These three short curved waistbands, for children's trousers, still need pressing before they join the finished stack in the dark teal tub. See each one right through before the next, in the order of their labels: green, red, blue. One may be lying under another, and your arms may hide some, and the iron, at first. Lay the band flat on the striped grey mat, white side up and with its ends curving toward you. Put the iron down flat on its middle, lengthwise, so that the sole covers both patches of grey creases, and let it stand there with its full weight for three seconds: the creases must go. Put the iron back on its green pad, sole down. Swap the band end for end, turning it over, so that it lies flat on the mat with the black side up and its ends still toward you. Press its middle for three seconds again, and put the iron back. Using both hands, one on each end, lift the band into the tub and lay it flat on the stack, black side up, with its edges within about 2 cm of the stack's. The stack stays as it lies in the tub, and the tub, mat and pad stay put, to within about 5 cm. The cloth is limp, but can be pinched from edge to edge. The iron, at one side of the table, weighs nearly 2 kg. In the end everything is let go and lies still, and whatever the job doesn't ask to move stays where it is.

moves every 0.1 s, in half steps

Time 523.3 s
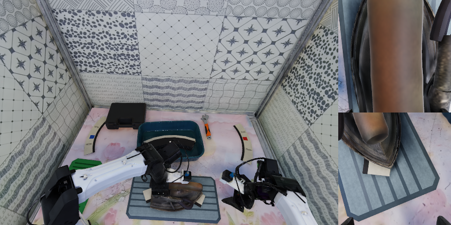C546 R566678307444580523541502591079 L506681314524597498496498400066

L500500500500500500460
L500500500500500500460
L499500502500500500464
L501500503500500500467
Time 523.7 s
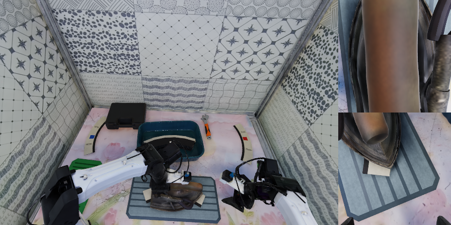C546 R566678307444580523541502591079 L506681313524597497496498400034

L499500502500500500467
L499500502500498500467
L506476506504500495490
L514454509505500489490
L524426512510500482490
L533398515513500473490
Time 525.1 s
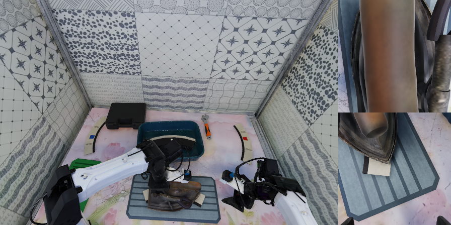C546 R566678307444580523541502591079 L505677313520598495497496400033

L545418518518502464490
L539428516517502466490
L532438512513502471490
L506452506507500479490
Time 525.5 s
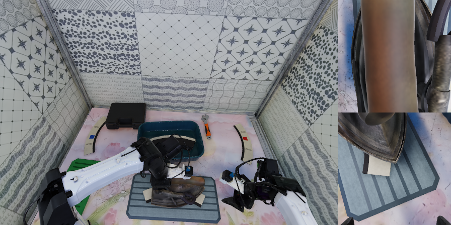C546 R566678307444580523541502591079 L507672315527596500497501400033

L484472503500498487490
L451490502495496496490
L425504499490494505490
L404516497488492513490
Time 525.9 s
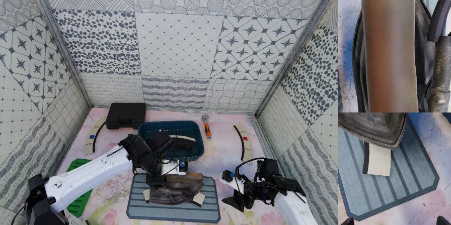C546 R566678307444580523541502591079 L504665315534594501498502400033

L394528490486494519490
L395536482481496519490
L398540477479498521490
L398540477477498520490
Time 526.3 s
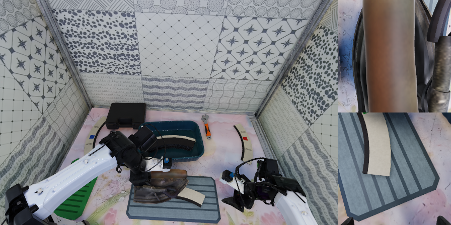C546 R566678307444580523541502591079 L487663316528596501506499400033

L401538475475498519490
L399538475475496519490
L398538470471496518490
L398540466470488516490
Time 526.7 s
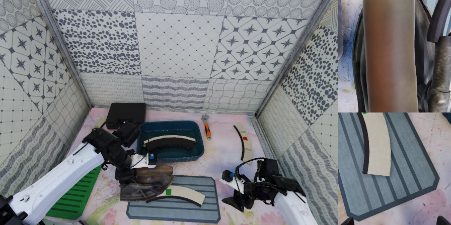C546 R566678307444580523541502591079 L473662318525597502513499401033

L395542461469482513490
L396544457468476509490
L401544456467474506490
L405544456465472504490
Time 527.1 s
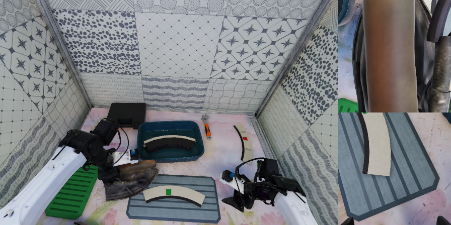C546 R566678307444580523541502591079 L456661319523597507530500404033

L411544457464472501490
L415546457463470497490
L419548456462470494490
L427550452463468492490
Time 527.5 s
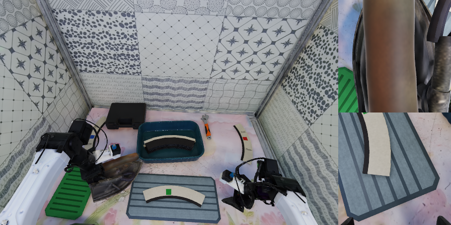C546 R566678307444580523541502591079 L442661320521597512547501412033

L435552448461466490490
L444554445462462488490
L451554443465458485490
L455556444466456483490
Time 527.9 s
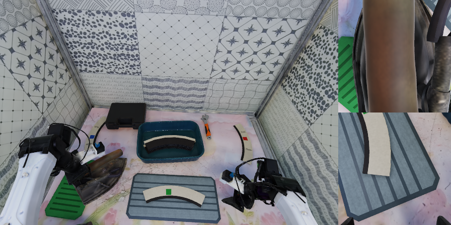C546 R566678307444580523541502591079 L427662318516597516568500427033

L456558446468454482490
L457558451470452482490
L456560455472450481490
R487510496 L459560458473448479490
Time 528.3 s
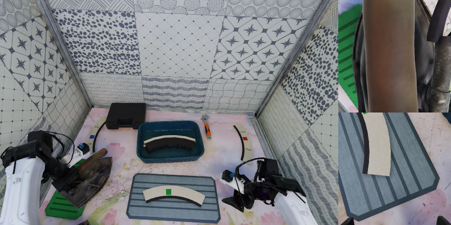C546 R566678307444580523541502591079 L416664315512597519585500448033

R474520490500502500500 L463560459475448480490
R460534481501504503500 L464562461477450478490
R453540483501506503500 L463562463477452478490
R451542489503510505500 L461566463478450476490
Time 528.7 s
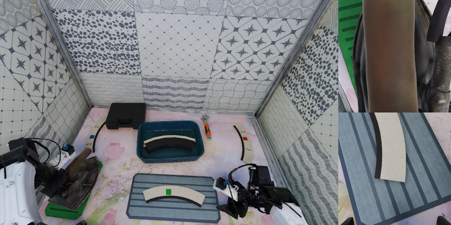C546 R559684301443579521539503592079 L406666312507597523596500472033

R449540495503512505500 L460572467480450477490
R468524507503514503500 L475592473481462475490
R486506519503514503500 L492608479479476474490
R498496527506514502500 L506612481479488474490
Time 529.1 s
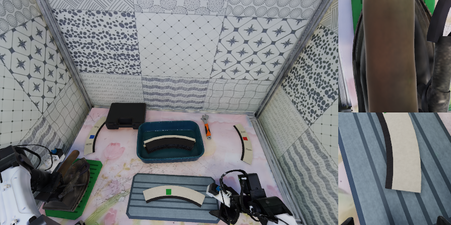C546 R554688299442579522540503592079 L399670311502597525599501489033

R500496521504510501500 L514604481479494474490
R502498515504506501500 L515592479481494475490
R501500511 L514582481482496478490
R500500508 L514578481484496478490
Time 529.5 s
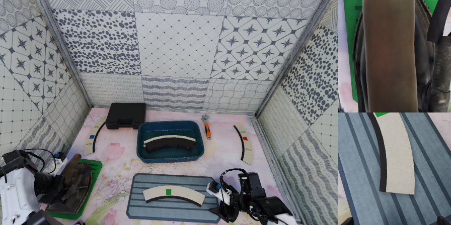C546 R554687301443578526543502590079 L399677310503597523600499490033

R501500504 L517576480482496478490
L521576479482496478490
L524576476481496475490
L525578474481496475490
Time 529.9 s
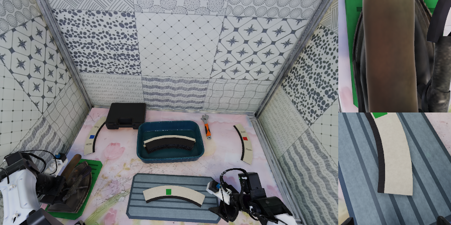C546 R554687301443577526544502590079 L398680311502597524600500491033

L525572474481498475490
L525568474481498475490
L525568474480498477490
L525568474478498476490
L525566474480498477490
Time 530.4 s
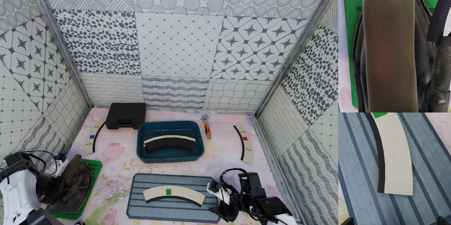C546 R554687301443578526544502590079 L398680311503597525600499491033

L525566474480498477490
L524566476480498477490
L522564476477500480490
L524562476477500480490
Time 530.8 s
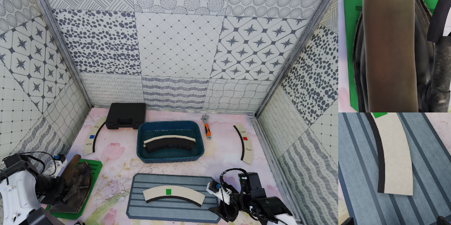C546 R554687301443578526543502590079 L398681311504596526600498492033

L524562476477500480490
L522562476477500480490
L522562476477500480490
L524562476477500480490
L522562476477500480490
L522564476477500480490
L524564476477500480490
L524562476477500480490
L500500500500500500490
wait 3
L503504497
L506504495
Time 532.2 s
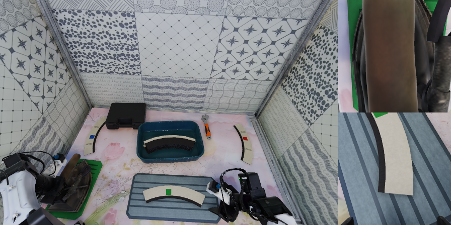C546 R554687301443578526543502590079 L398681311503596527600499492033

L506504494
R487510508 L506504494497500497540
R472520514 L506504494497500497540
R456534526 L507506492495500496536
R448538538503506499500 L516542467476498488506
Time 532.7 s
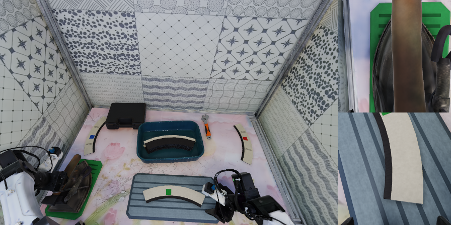C546 R551691301442578522540504592079 L395673317496591540599508491073

R463520543506510500500 L525566453467498479500
R465512550512512502500 L525560453468496482500
R467510551513512504500 L521540458474498488500
R462516542511510504500 L513520471483498495500
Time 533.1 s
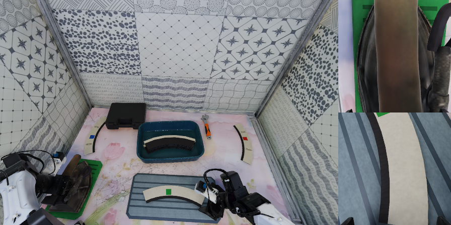C546 R544698304443580520540505591079 L397680313503595530600500492075

R472510535510510503500 L508508482490498497500
R482506532511510504500 L505504491494500498500
R489506530511508504500 L503502497
R491512522508506502500
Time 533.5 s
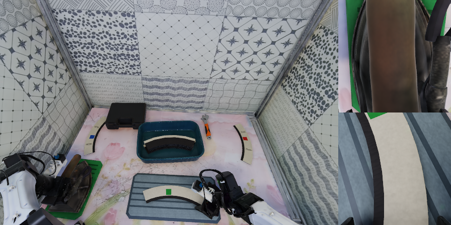C546 R542701306444579523542504590079 L398681311503596526600499492075

R490512518506504502500
R490510518508504502500
R490508518508504502500
R491514514506504502500
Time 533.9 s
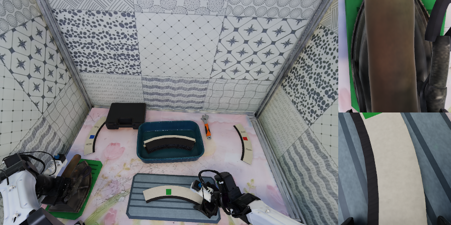C546 R541703307443578525542503591079 L398681311503596526600499492075

R495514509
R499514504
R503514499497504497500
R503514497497504497500
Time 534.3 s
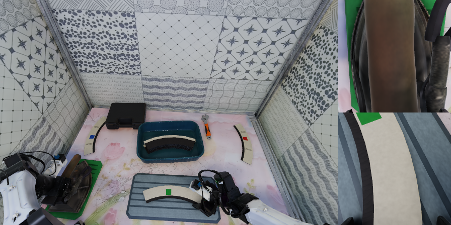C546 R540703309441577526542501591079 L398681311504596526600499492075

R504514495495504494500
R504514495495504494500
R506514494495504494500
R506514494495504494500
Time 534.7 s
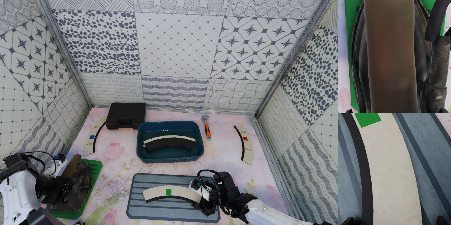C546 R540703309441576527543501590079 L398681311504596526600499492075

R507512492495502494500
R507512492495502496500
R507512492495502496500
R507512492495500496500
R507512492495500496500
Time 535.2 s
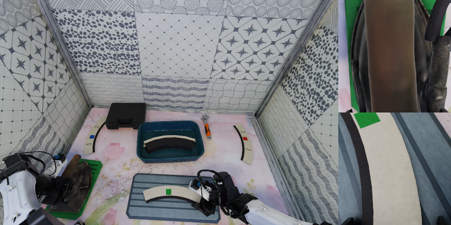C546 R539703309441576527543501590079 L398681311504596526600499492075

R507512492495500496500
R509508490495500494492 L503504503497496497500
R509502490495500494492 L505510506493494496500
R509502490495500494484 L503508505493494496500
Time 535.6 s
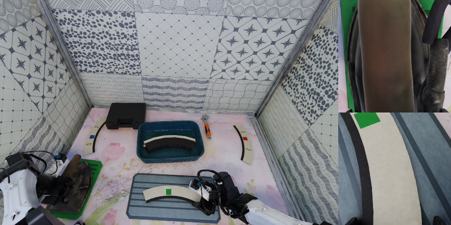C546 R539703309441576527543501590069 L399682312506597524600496492075

R507502492495500496484 L497502501496494501500
R506502494497500497484 L492496498499496504500
R506502495497500497484 L492494500
R514472494497500497484 L492494498
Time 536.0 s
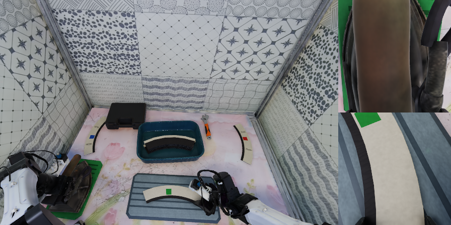C546 R540703309442577527544501590055 L400682312507597524600495493075

R523444493497500497484 L492494500
R523442495499500497492 L492494500
R526424504506496494492 L492494500
R529410509512490487492 L494494500
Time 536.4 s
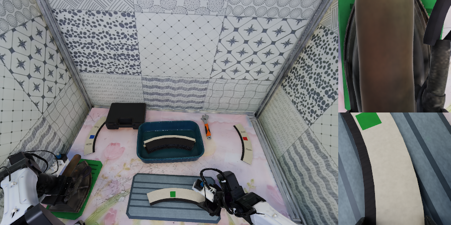C546 R545698306447582524545503589055 L399683312506597523600496494075

R536398513518488483490 L496494501
R541392511521486479490 L497494501
R547398504520486477490 L497496501
R551402499519486474490
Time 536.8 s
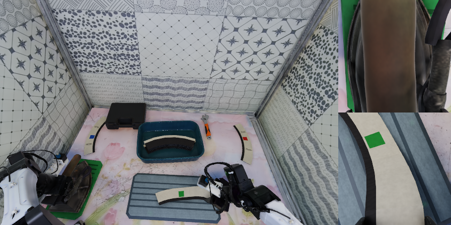C546 R551685307456586527541493591055 L399682312504597523600497494075

R538424499514488481490
R538422499516488482490
R540416500517488480490
R547396504521486479490
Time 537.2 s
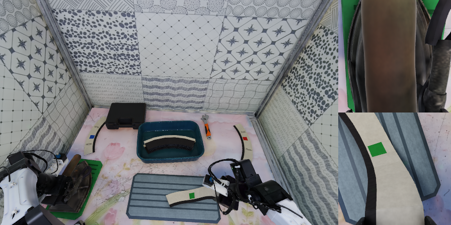C546 R557677306465590527536486592055 L399682312504597523600497494075

R533410508521488486490
R537414503519488485490
R539416497519486481490
R546398500522486477490
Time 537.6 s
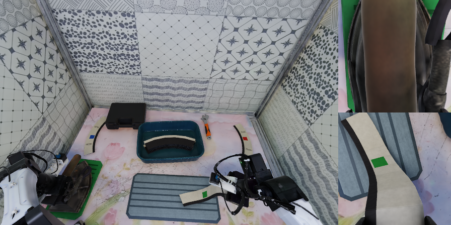C546 R563666306474592530530478593055 L399682312504597523600497494075

R534414504521488486490
R537420501518488483490
R540420498517488480490
R546402500520486477490
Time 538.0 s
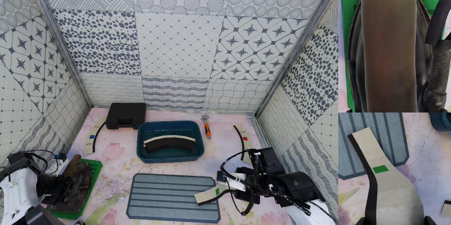C546 R569658306481593533524472593055 L399682312504597523600497494075

R535416501520488483490
R537420497518488483490
R540420494517486480490
R547402498522486477490
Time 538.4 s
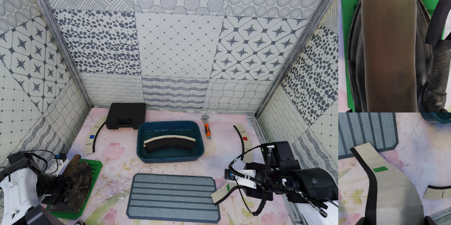C546 R575648306489593536518466592055 L399682312504597523600497494075

R534418498520488483490
R490454497516488488490
R449486497510490495490
R422494503511494499490
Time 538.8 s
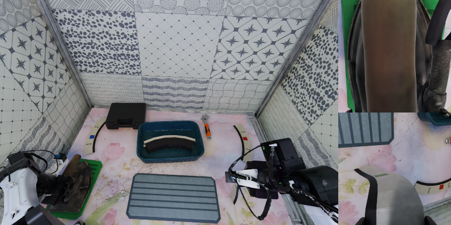C546 R575642306494592539506461592055 L399682312504597523600497494075

R420494508511508504490
R423488518515518507490
R421486524516520509490
R419484525517522512490
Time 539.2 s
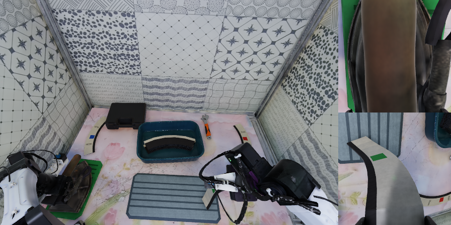C546 R559646304497593537499463593055 L399682312504597523600497494075

R417480524518520516490
R415480524517518518490
R413480525517516520490
R412490527514514515490
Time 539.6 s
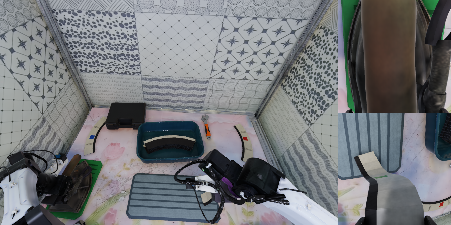C546 R547650305501593538501462593055 L399682312504597523600497494075

R413502529510510509490
R417512531507508504490
R418516529503506503490
R416516526503504503490
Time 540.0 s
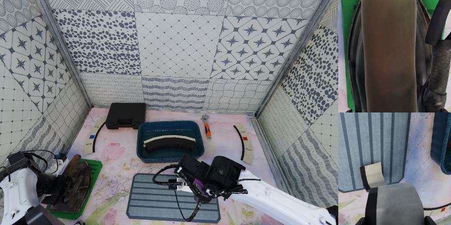C546 R536658307509593535499465594055 L399682312504597523600497494075

R416516526503502503490
R418522522501502503490
R418526520501502503490
R418528520500500500490
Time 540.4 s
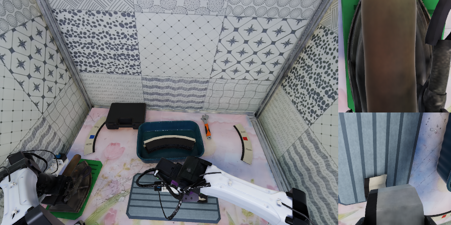C546 R525667308517594531496470595055 L399682312504597523600497494075

R421530519500500500490
R421532519498500499490
R423534518498500499490
R424538516497500497490
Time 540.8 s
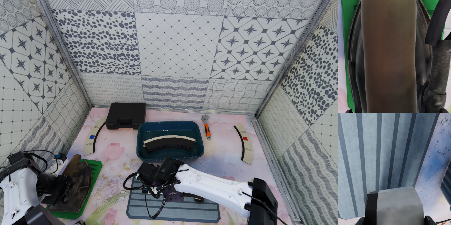C546 R516676310523593528493473596055 L399682312504597523600497494075

R427540513495500496490
R446520510
R456516507496500501490
R461510505496500501490
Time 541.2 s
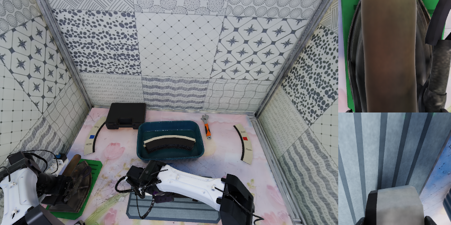C546 R508685311529592525490476597055 L399682312504597523600497494075

R455514505496500501490
R466510502
R473506500496500501490
R475500499496500501490
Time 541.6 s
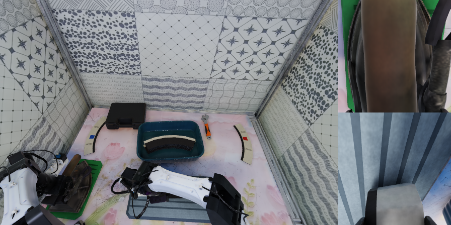C546 R503690312532592524489478597055 L399682312504597523600497494075

R473500500496500501490
R475502499
R480500498496500501490
R482498498
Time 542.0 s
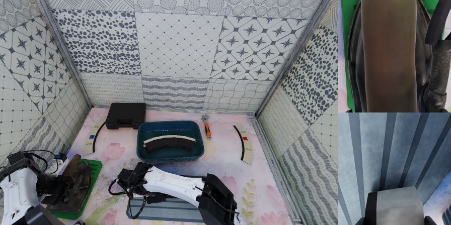C546 R500692312534591524488479597055 L399682312504597523600497494075

R480500498496500501490
R479500500493500502490
R484496499
R488492498494502505490
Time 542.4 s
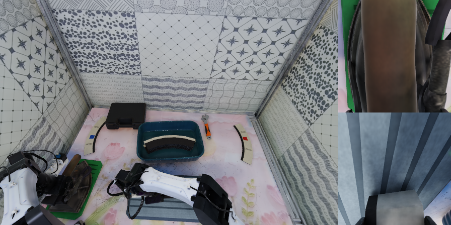C546 R499695313535591523487481597055 L399682312504597523600497494075

R490486497496502505490
R490486497496502505490
R490486499496502505490
R490486499496502505490
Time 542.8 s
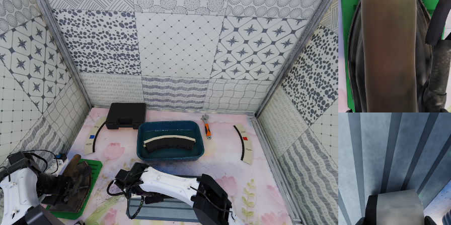C546 R499694312535591522488481597055 L399682312504597523600497494075

R492488500
R496494499
hold
hold
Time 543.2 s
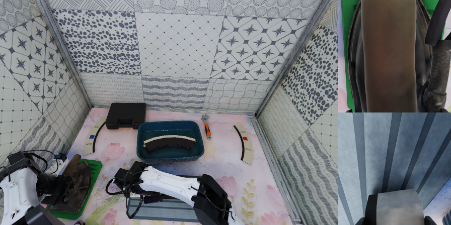C546 R498693312534592521488482598055 L399682312504597523600497494075

hold
hold
hold
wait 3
R499500502500500500525 L500500500500500500460
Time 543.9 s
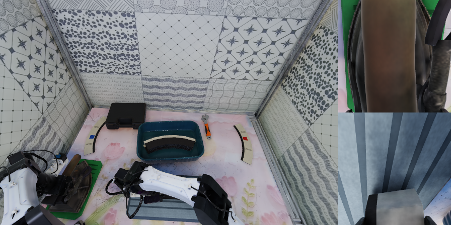C546 R498693312534592521488482598058 L399682312504597523600497494066

R499500502500500500525 L500500500500500500460
R499500502500500500517 L500500500500500500460
L500500500500500500464
R499472497501500503500 L500500500501500498468
